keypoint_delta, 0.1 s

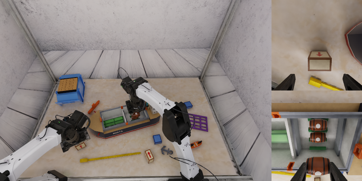R -4 749 497, -2 100 7, 96 0 29, 41. L -310 775 332, -15 96 23, 86 1 51, 80. Camera 865, 0 75 66, 100 1 0

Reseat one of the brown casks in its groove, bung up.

R499523506513500494493500488 L500500500504500502496500497
